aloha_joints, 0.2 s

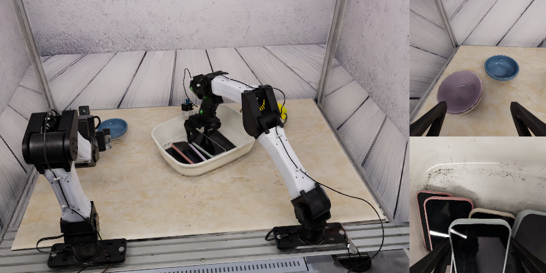R joints 28 148 137 -72 -13 -8, 451 -26 53, 1 27 -96, 60 -77 -21, 75. L joints 2 84 26 35 -9 0, 392 348 129, 90 20 -38, 18 -98 -7, 87. Camera -614 38 865, 79 -6 -60, -9 -100 -1
[0.041, 1.459, 0.447, 0.611, -0.162, -0.004, 1.00, 0.493, 2.577, 2.385, -1.248, -0.235, -0.139, 0.86]

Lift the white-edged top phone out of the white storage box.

[0.041, 1.459, 0.447, 0.611, -0.162, -0.004, 1.00, 0.507, 2.537, 2.430, -1.319, -0.204, -0.044, 0.39]
